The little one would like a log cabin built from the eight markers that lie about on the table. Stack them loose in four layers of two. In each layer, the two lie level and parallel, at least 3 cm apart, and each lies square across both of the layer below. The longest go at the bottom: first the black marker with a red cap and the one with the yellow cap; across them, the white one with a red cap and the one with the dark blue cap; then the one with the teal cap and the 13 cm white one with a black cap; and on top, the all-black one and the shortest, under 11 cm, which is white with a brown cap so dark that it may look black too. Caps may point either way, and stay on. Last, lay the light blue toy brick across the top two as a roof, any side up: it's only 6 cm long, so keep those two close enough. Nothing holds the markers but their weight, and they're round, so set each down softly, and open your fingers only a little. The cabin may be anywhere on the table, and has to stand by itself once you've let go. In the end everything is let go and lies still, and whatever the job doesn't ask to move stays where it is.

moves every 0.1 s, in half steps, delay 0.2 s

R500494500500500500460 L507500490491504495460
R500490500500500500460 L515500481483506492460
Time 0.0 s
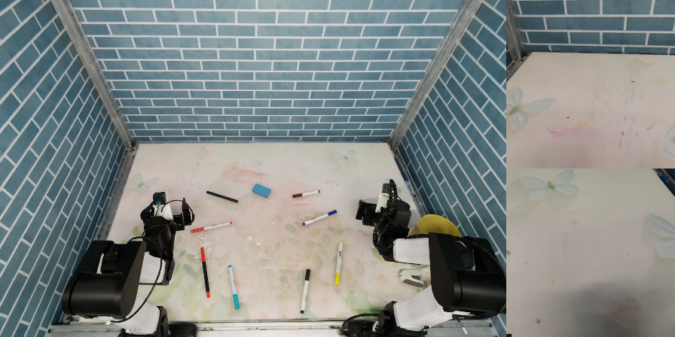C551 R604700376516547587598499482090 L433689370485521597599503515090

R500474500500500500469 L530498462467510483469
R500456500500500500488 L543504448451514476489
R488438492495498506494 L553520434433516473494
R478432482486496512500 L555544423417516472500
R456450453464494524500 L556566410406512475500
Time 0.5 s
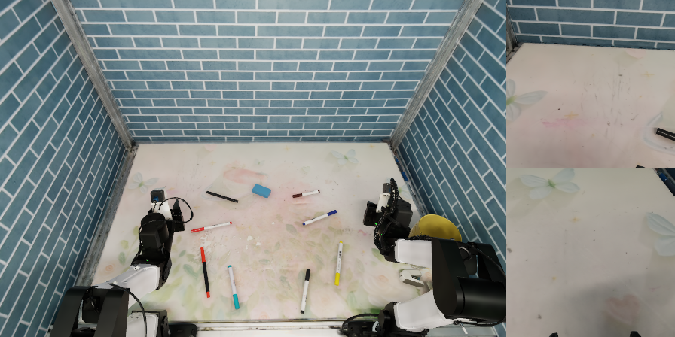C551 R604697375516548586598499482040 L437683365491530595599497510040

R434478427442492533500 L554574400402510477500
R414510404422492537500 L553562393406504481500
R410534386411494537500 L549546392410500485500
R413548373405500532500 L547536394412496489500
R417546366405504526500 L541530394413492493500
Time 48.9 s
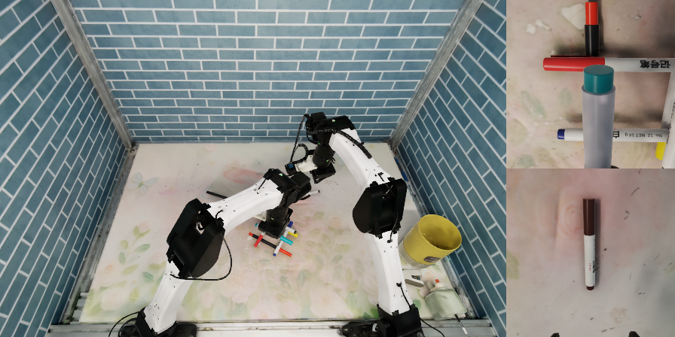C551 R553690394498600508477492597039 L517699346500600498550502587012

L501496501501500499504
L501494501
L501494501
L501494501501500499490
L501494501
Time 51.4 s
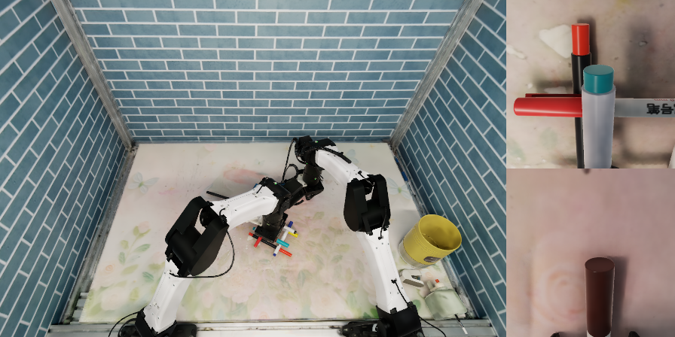C551 R551718395501600500477500597039 L515710349502600500549499587012

L496518496496502504504
L497512497
L499506499
L500500500500500500490
hold
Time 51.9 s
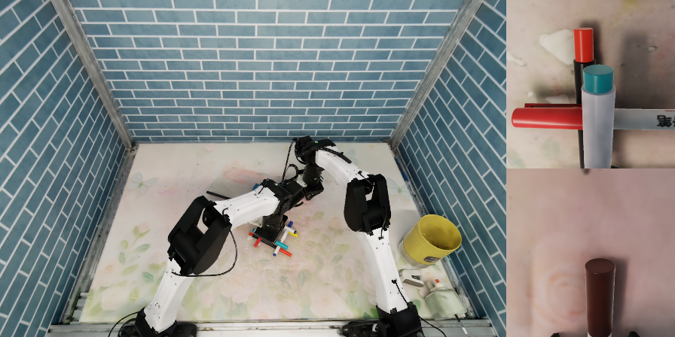C551 R551718395501600500478500597039 L515712348500600498550501587012

L500498500500500500504
R499500499499500501468 L500498500500500500514
R499500499499500501468 L500498500500500500514
R499500501500500500484 L500498500500500500510
hold
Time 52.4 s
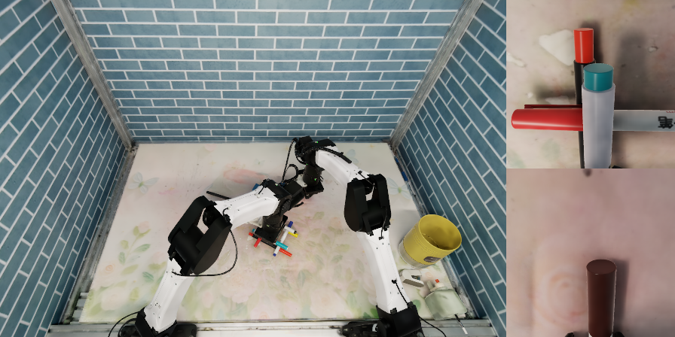C551 R551718395500600500478500597017 L515712348500600498550502586019

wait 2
R501500499499500499504 L500492500
L500484500
L500466500
L501446501
R501494499 L485424519503498497500
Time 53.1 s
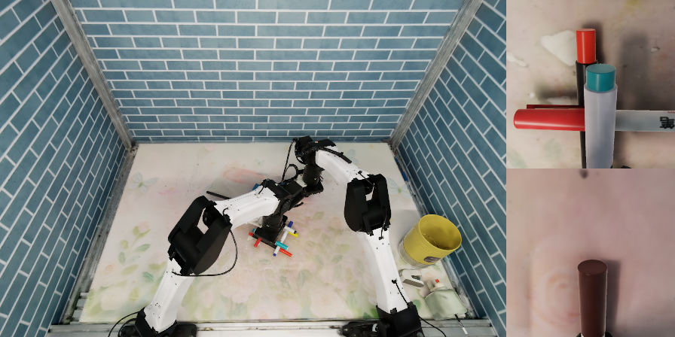C551 R551718395500600500478500597011 L514712348500600498550502586024

R501486499 L466410531503496497500
R503458500 L430404561503492497514
R503432500 L404398583504490496514
R487406479500488500500 L389406596507490496508
R471394454499478499500 L387418595508492494500
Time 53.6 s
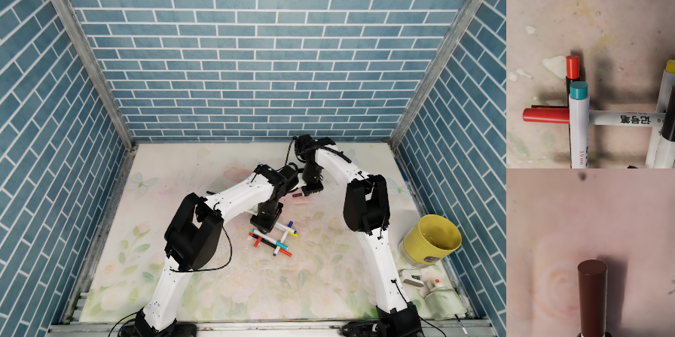C551 R550715396500600500478499597011 L509702356500600498547502588035

R440394409494454497500 L391442590508496497500
R411374387499434499500 L397464590508498497500
R395372372504422501500 L401484588506498500500
R393390368506416503500 L404502588503498500500
R405436370503418500500 L427508569501500501500
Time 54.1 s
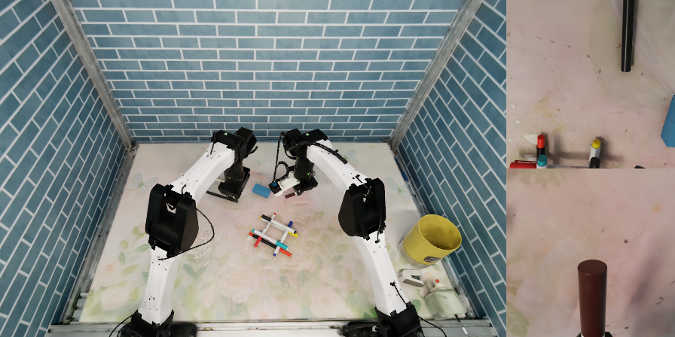C551 R541703387501600497462503592011 L487690377504600505537494593039

R412472383503422500500 L449504549501502501500
R435500415503438500500 L481498520
R448510444507452504500 L499494507
R472506483509472508500 L507496498
R489496503510484510500 L507498498
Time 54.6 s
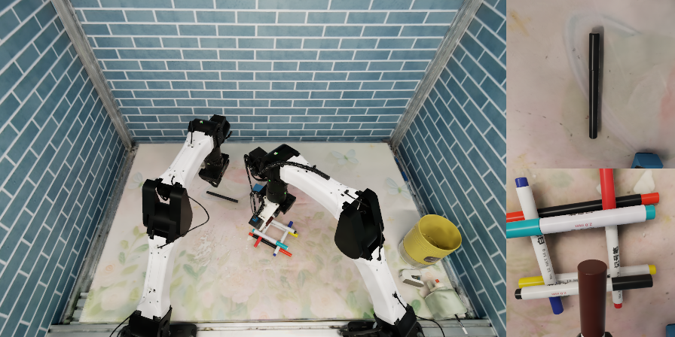C551 R517695358504600495419506558011 L470690391503600507533492594039

R495480517512494511500 L507500501
R499474516512496511500 L509500503
R501470514510498510500 L507500501
R505468513509498508500 L507500501
R505468513509498508500 L506500500
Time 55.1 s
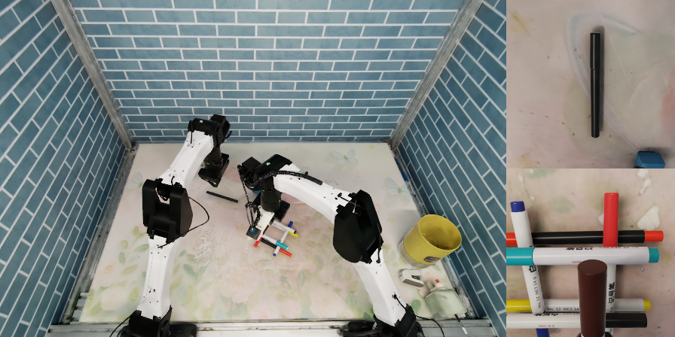C551 R515699356503600496414505551011 L470690391503600507534493594039

R503468511507498507500
R503472508507498507500
R503484506
R504496504
R503504503
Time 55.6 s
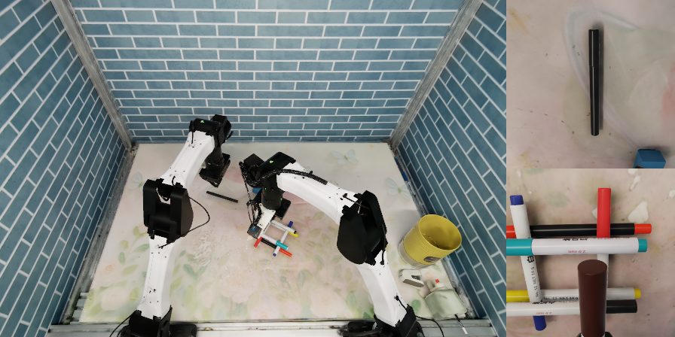C551 R514695357500600500414500550011 L471690391503600507534493594039

R500506500
R500506500
R500504500
R500504500
R501504499
R501504499
R500504500
R500504500
R500504500
R492516506501500501500 L503518511
R483528512506500505500 L506534522504498498500
R485546508 L509570522500498500500
R490558499501500501500 L508598518494498500500
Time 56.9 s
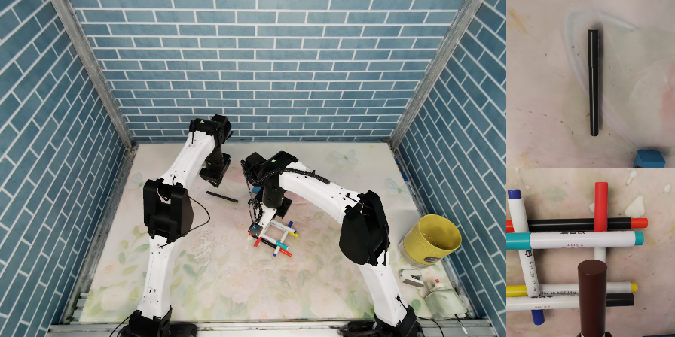C551 R514695358499600501413498550011 L471691391503600507534493594039

R490550496 L508616512490500502500
R490542496501502501500 L507622510489500503500
R491534497 L506596503492498503500
R491526497500500500500 L504572496494498500500
R493520496 L501542493497498500500
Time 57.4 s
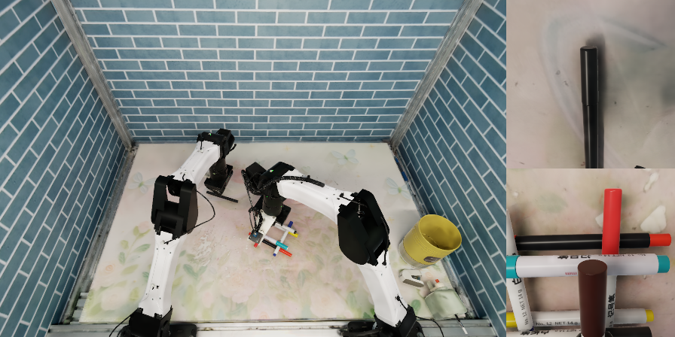C551 R515705357500600500413500550011 L472708394501600502534498594039

R493518496 L498526493
R496520493 L501514496
R496518493 L500508494
R496514493
R494512495
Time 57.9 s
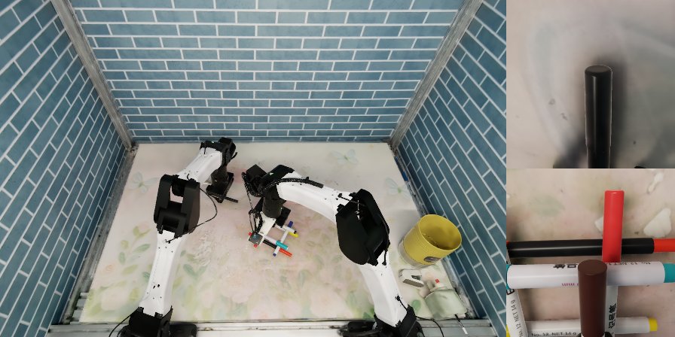C551 R515707357499600501414499550011 L472718393501600499535501594039

R494510495
R494510495
R496508493 L501502496
R496510493
R497508494
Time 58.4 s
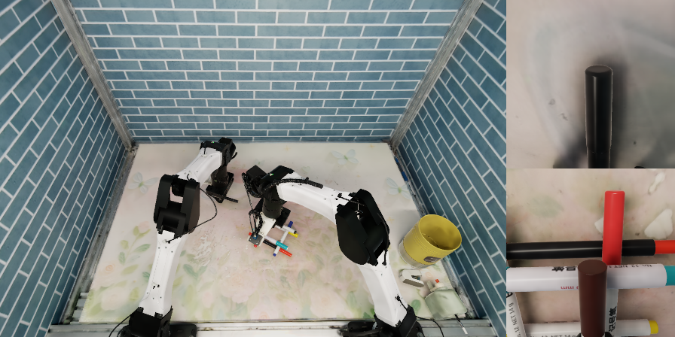C551 R515708357499600501413499550011 L472718393501600499534501594039

R500508497
R500504500
hold
hold
hold
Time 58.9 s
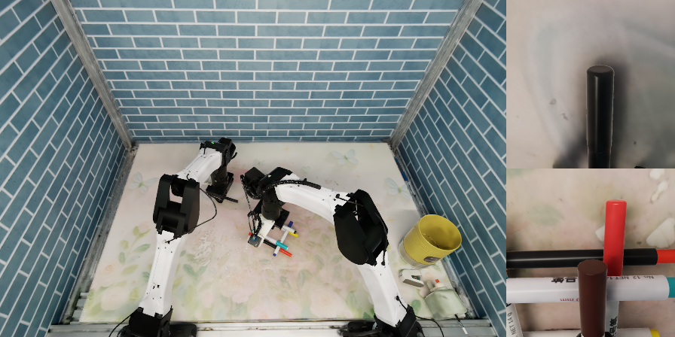C551 R514709356500600500413500550011 L472718393501600500534500594039

hold
R500498500500500500514 L500502497497502500467
R500498500500500500514 L500502497497502500467
R500498500500500500510 L500502500499502501485
hold
hold
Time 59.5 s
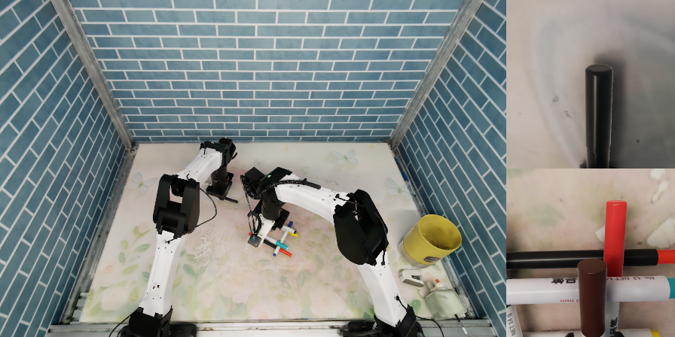C551 R514709356500600500413500550023 L472718392501600499534501594009

hold
R500492500 L497494500
R500484500 L499486501
R500466500 L499458501
R501448499 L497432503
R522430477 L511400491501514501500
R544418453 L522384477501526501500
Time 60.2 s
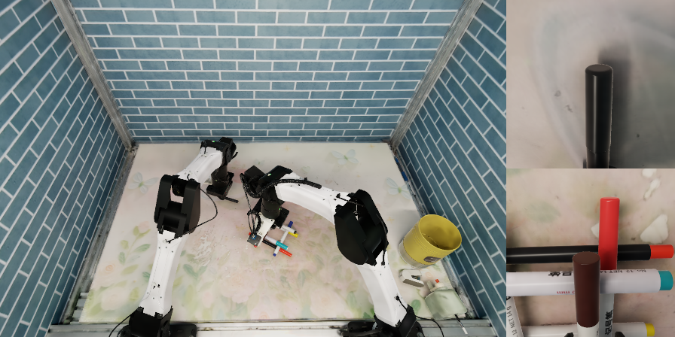C551 R514707357499600501413499550024 L473716393501600498534502594009

R583410408497496497500 L549386447497554503500
R609400377 L568386430497574503500
R622412357500494500500 L579398418500590503500
R621430358501492501500 L581402416501596501500
R617464363500492500500 L578418419506600500500
